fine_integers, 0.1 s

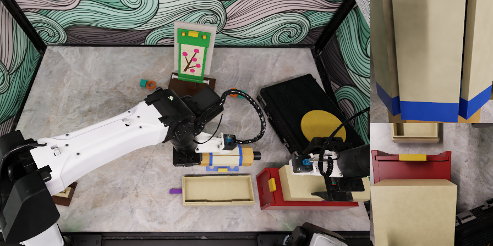R 164 -316 171, 10 27 -96, 99 1 11, 93. L 223 -33 119, -1 -21 -98, -100 0 1, 24. Camera 11 -5 708, 47 -1 -88, 0 -100 1
16422,-31617,17080,-20937,-21465,-3998,9342,22266,-3344,11865,21081,-21015,2213,2412

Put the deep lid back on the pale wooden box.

15464,-32451,17396,-20699,-21161,-3135,9480,23008,-3543,11595,21324,-20970,2185,0
